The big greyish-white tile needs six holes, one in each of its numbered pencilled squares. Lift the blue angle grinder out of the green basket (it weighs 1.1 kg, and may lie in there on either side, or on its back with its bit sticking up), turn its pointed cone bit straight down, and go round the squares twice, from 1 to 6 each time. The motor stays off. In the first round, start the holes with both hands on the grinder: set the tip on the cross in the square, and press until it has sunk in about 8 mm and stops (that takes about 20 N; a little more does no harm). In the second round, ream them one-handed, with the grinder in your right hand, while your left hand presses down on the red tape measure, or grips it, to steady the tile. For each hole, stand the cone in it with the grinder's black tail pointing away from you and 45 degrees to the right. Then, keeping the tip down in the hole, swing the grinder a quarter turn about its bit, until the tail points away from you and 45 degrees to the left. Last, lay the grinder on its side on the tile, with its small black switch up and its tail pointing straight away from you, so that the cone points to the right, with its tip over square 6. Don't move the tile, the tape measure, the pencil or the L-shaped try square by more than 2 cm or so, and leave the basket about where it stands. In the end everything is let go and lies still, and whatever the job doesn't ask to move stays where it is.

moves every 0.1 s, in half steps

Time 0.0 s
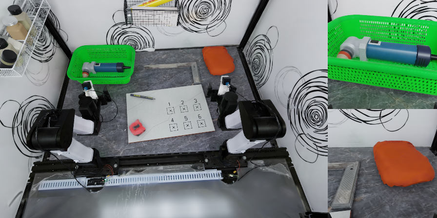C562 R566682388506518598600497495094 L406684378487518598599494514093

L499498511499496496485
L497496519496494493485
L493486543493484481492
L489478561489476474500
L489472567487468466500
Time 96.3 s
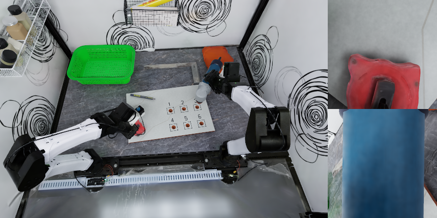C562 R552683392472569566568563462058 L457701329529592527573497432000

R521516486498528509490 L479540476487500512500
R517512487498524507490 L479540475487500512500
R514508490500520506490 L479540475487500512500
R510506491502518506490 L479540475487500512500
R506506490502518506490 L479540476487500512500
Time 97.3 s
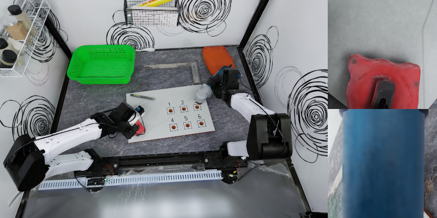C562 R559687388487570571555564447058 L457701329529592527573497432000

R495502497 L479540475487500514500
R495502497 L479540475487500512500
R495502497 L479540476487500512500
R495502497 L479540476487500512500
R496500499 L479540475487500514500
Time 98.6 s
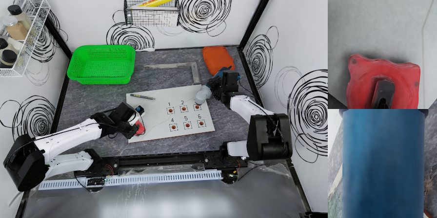C562 R559688388486568572555565448058 L457701329529592527573497432000

R499540504 L479540476487500512500
R499538504496498499490 L479540476487500512500
R501536504 L479540475487500512500
R505542495490498494490 L479540476487500512500
R507550486485498491490 L479540475487500514500
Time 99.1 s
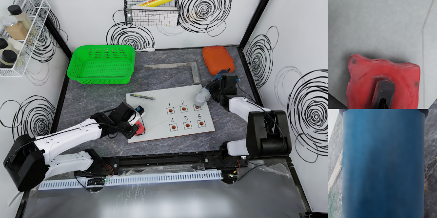C562 R559693387486569571555565448058 L457701329529592527573497432000

R497550490483486492490 L479540476487500512500
R486550495483472492490 L479540476487500512500
R474548503483458492490 L479540476487500512500
R462544504481446492490 L479538476487500512500
R455544501481440492490 L479538476487500512500
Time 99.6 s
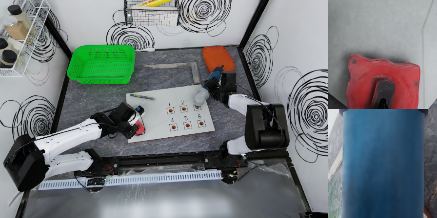C562 R553693390474568568563566459058 L457701329529592527573497432000

R452544498483438492490 L479538476487500512500
R452542492484438494490 L479540476487500512500
R449542486484436496490 L479540475487500512500
R448542483484436496490 L479540475487500512500
R446540477485434498490 L479540475487500512500
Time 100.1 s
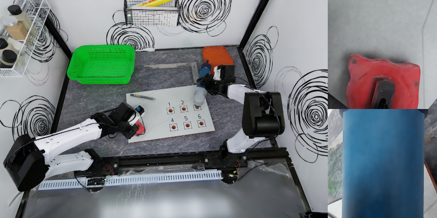C562 R544693394454569556574564481058 L457701329529592527573497432000

R445538473485434498490 L479540475487500514500
R444538467485432500490 L479540476487500514500
R444534461485432500490 L479540475487500512500
R443532457486430502490 L479538475487500512500
R444530451486428504490 L479538476487500512500
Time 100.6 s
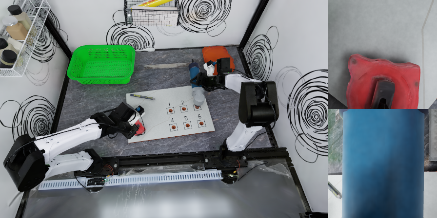C562 R534694394440571537577563505058 L457701329529592527573497432000

R444528444485428506490 L479540476487500512500
R445524438486428508490 L479540475487500512500
R447520431486428510490 L479540475487500512500
R448516427487428512490 L479540475487500512500
R451514422485428514490 L479540475487500512500
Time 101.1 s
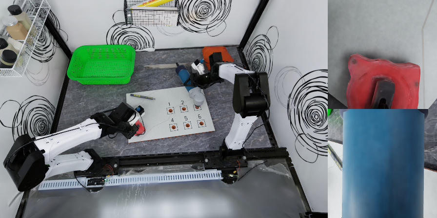C562 R524695390433573513573562530058 L457701329529592527573497432000

R454512417482428517490 L479540475487500514500
R456508412480428518490 L479540476487500512500
R461498413478436520490 L479540475487500512500
R467490414477444523490 L479540475487500512500
R478472423474462525490 L479540475487500512500
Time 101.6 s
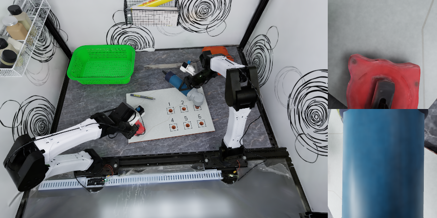C562 R516695383434574490560560553058 L457701329529592527573497432000

R486458429470476527490 L479540475487500514500
R488430439466488529490 L479540475487500514500
R485408442464494530490 L479540475487500512500
R491402451464506530490 L479540476487500512500
R498402451460518529490 L479540475487500512500
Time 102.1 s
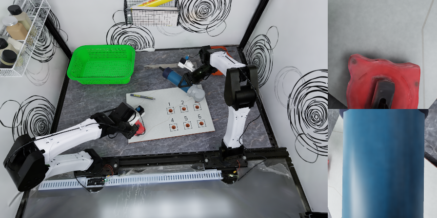C562 R516689386433574493555555563058 L457701329529592527573497432000

R512422451456532528490 L479540475487500512500
R518438456453544527490 L479540476487500512500
R516460452455552526490 L479540475487500514500
R510478450455554524490 L479540475487500514500
R497490443457552524490 L479540476487500512500
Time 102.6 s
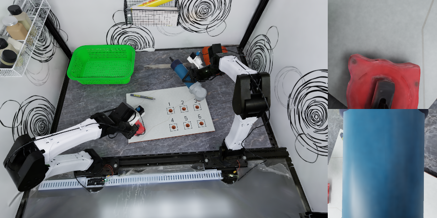C562 R522683390432572515569556546058 L457701329529592527573497432000

R489492443462552522490 L479540476487500512500
R482492439468552521490 L479540475487500512500
R473492435472550520490 L479538476487500512500
R461492432476550521490 L479540476487500512500
R460494434480550518490 L479540475487500514500
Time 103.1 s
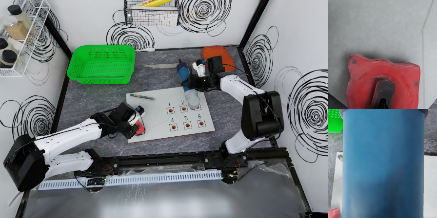C562 R521683381438570535578560518058 L457701329529592527573497432000

R467496436482552517490 L479540475487500512500
R473498443485554514490 L479540476487500512500
R481498449487558512490 L479540475487500512500
R486500454490562511490 L479540475487500514500
R498500459492564508490 L479540475487500514500
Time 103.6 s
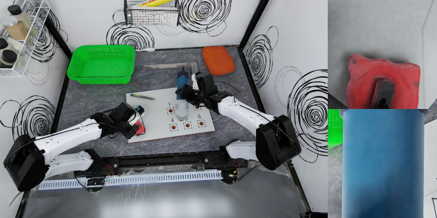C562 R514683367447569549576564493058 L457701329529592527573497432000

R510502466494566508490 L479540476487500512500
R527504478495570505490 L479540475487500512500
R540510486495572503490 L479540475487500512500
R552518495496570499490 L479540475487500512500
R560528499495564495490 L479540475487500514500
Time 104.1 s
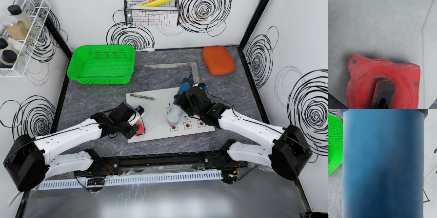C562 R513681359459567562566569470058 L457701329529592527573497432000

R563532502496556491490 L479540475487500512500
R561532505497548488490 L479540475487500512500
R557528504499542488490 L479540475487500512500
R554524502499540488490 L479540475487500512500
R552524501500538485490 L479540475487500514500
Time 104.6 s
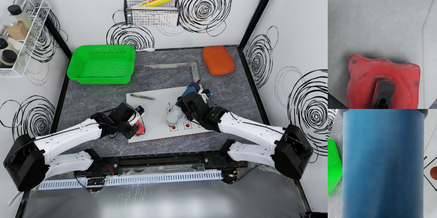C562 R517684358469567567557570456058 L457701329529592527573497432000

R554524500500538484490 L479540476487500514500
R554524502499534482490 L479540475487500512500
R553524507499528480490 L479538475487500512500
R552522509501524479490 L479538476487500512500
R550522508502520477490 L479540475487500514500
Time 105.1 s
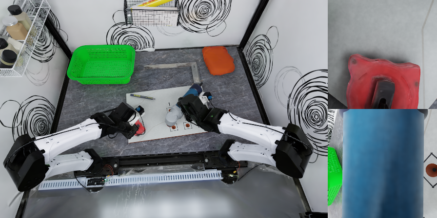C562 R518685357472567568551571451058 L457701329529592527573497432000

R548520508502518477490 L479540475487500512500
R548520508502518477490 L479540476487500512500
R543518507503516479490 L479540475487500512500
R537516507501514481490 L479540476487500512500
R529512507502512485490 L479540475487500514500
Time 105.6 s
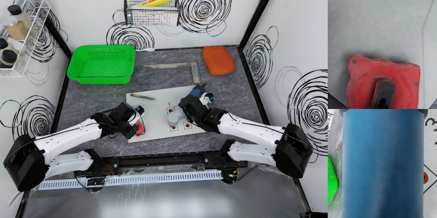C562 R522686357480569570553567449058 L457701329529592527573497432000

R520508507501508489490 L479540475487500514500
R514504505502506493490 L479540476487500512500
R507502502 L479540476487500512500
L479540475487500512500
L479540475487500512500
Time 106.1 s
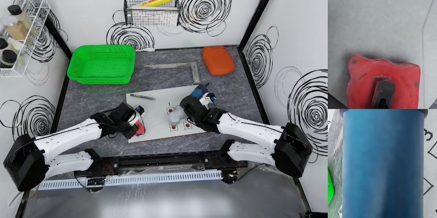C562 R525686358484569571554566448058 L457701329529592527573497432000

L479540475487500512500
L479540475487500514500
L479540475487500514500
L479540475487500512500
L479540476487500512500
R498506501 L479540475487500512500
R498512501 L479540475487500514500
R499524502499500498490 L479540475487500514500
R497528503 L479540475487500512500
R495524505 L479540476487500512500
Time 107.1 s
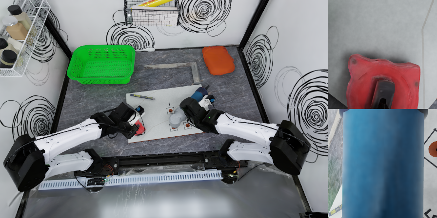C562 R526692357487571569556563446058 L457701329529592527573497432000

R493518506503500505490 L479540475487500512500
R495514503502500501490 L479540475487500512500
R500518500499500498490 L479540475487500514500
R511528493495496489490 L479540475487500512500
R521538484491492482490 L479540475487500512500
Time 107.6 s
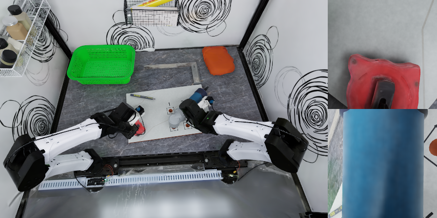C562 R525694357486570570554565446058 L457701329529592527573497432000

R510540489491478480490 L479540475487500512500
R496542493489464480490 L479540475487500514500
R481542499489450482490 L479540475487500514500
R469538502490440484490 L479540475487500512500
R461534500492434486490 L479540475487500512500
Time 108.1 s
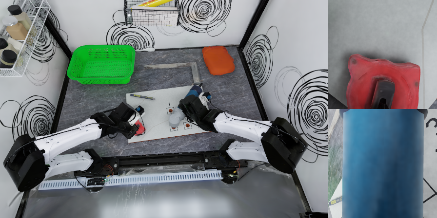C562 R521695361474570566562565456058 L457701329529592527573497432000

R451532496495428487490 L479540475487500512500
R447528493496426486490 L479540475487500514500
R441526488498424486490 L479540475487500514500
R438524483499422488490 L479540476487500512500
R437522479499420490490 L479540476487500512500
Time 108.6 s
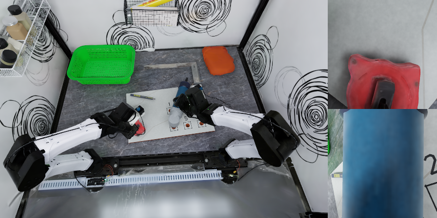C562 R512695364454571554573565477058 L457701329529592527573497432000

R435522473500420492490 L479540475487500512500
R436520467501418496490 L479540475487500512500
R436518461501418498490 L479540475487500514500
R437516456501416498490 L479540475487500514500
R437516450502416499490 L479540475487500512500
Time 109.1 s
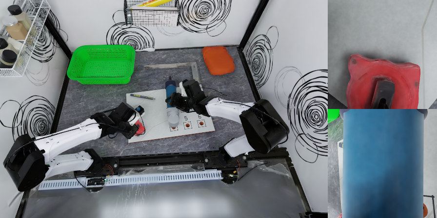C562 R501695364439571535576564503058 L457701329529592527573497432000

R438514446500416500490 L479540476487500512500
R443512438501416502490 L479540475487500512500
R444512434499416504490 L479540475487500514500
R448510429498414507490 L479540475487500514500
R451506424498414509490 L479540475487500512500
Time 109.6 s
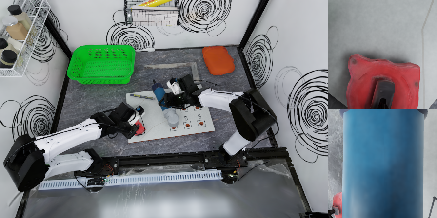C562 R491695360432572512572564527058 L457701329529592527573497432000

R456504418499414511490 L479540475487500512500
R459500414499412513490 L479540475487500512500
R466492416496422516490 L479540475487500514500
R473482420492432517490 L479540475487500514500
R482464430491448521490 L479540475487500512500
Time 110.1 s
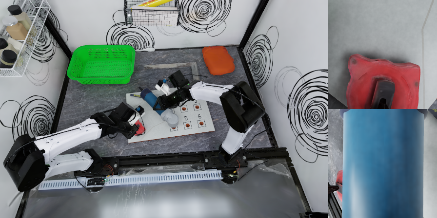C562 R484695353432573492561562550058 L457701329529592527573497432000

R485448436488458524490 L479540476487500512500
R485416444485466529490 L479540475487500512500
R481386449486470535490 L479540475487500514500
R488380462488484534490 L479540475487500514500
R495378472486498535490 L479540475487500512500
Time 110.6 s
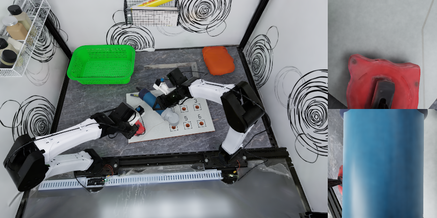C562 R484692354434574492559559555058 L457701329529592527573497432000

R505390480486512533490 L479540476487500512500
R513410486483524531490 L479540475487500512500
R521436486483528529490 L479540475487500514500
R526452487482532525490 L479540475487500514500
R530456490484532525490 L479540476487500512500
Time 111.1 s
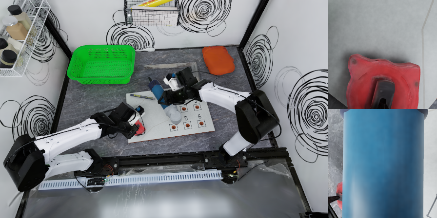C562 R493688360435575513573557537058 L457701329529592527573497432000

R534448495489534528490 L479540476487500512500
R537440499494534531490 L479540475487500512500
R540438502498534532490 L479540475487500512500
R542440503500534533490 L479540475487500514500
R544444503502534531490 L479540476487500514500
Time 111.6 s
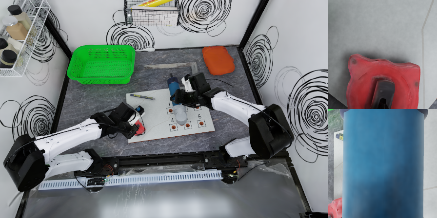C562 R510689364445576534582556508058 L457701329529592527573497432000

R546446501504534530490 L479540476487500512500
R548448500505534528490 L479538476487500512500
R546448501507532527490 L479538476487500512500
R544450501507534527490 L479540475487500512500
R541454498507534527490 L479540476487500512500
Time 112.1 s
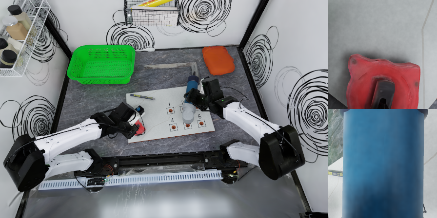C562 R526687366458574552580557483058 L457701329529592527573497432000

R539458492507534525490 L479540475487500512500
R533466485506536523490 L479540475487500514500
R527470485504536522490 L479540475487500512500
R509474487503522520490 L479540475487500512500
R501480489503520520490 L479540475487500512500
